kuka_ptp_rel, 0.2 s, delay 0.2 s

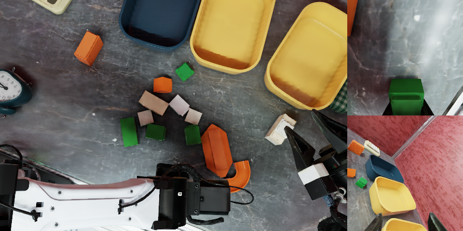R joints -4 80 19 66 -64 -41, 300 -173 204, 50 87 2, 58 -35 73, 50. L joints -71 105 67 -49 0 3, 109 -7 25, 2 -4 -100, -96 -27 -1, 31. Camera 154 22 743, 14 4 -99, 36 -93 2

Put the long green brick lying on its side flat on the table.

R: PTP_REL {A1 0.02, A2 0.51, A3 0.05, A4 0.75, A5 -0.13, A6 0.00}
R: GRIP(49.2)
L: PTP_REL {A1 -0.04, A2 0.09, A3 0.17, A4 -0.18, A5 -0.21, A6 -0.14}
L: GRIP(0.0)
